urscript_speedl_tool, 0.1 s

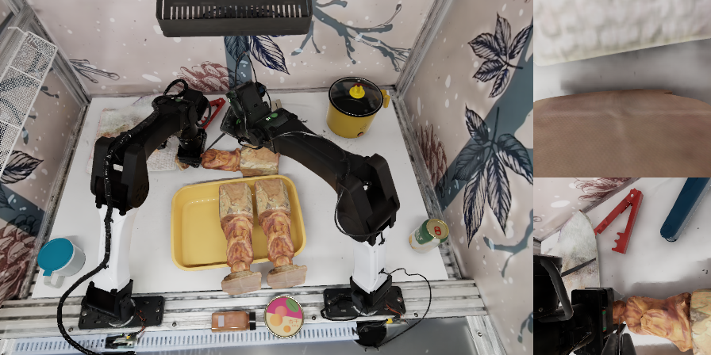R -89 687 563, -43 68 60, 81 58 -8, 1. L -215 852 568, 0 100 8, 9 -8 99, 53. Camera 883, 1 86 50, 100 -1 0

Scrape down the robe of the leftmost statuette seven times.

speedl(in_tool([-0.045, 0.028, 0.062, 0.00, 0.00, 0.00]), a=5) # right
rq_move(255) # right
speedl(in_tool([0.000, 0.000, 0.000, 0.00, 0.00, 0.00]), a=5) # left
rq_move(222) # left
